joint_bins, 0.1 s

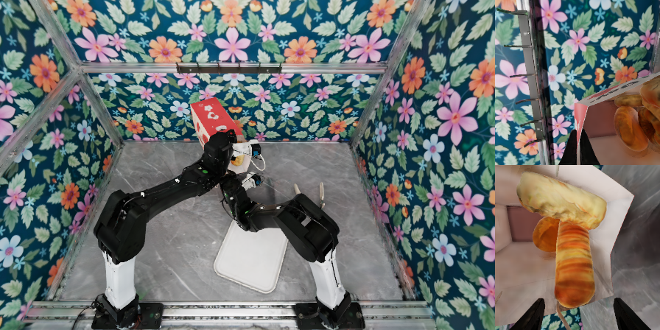R joints 43 118 63 39 24 91, 442 28 126, 91 32 -27, -22 -18 -96, 67. L joints -37 114 89 17 -26 85, 520 -1 284, 97 -19 -14, -14 1 -99, 3. Camera -117 -53 890, 63 0 -78, 0 -100 0

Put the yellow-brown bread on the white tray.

128 128 128 128 128 128 185 128 128 128 128 128 128 0
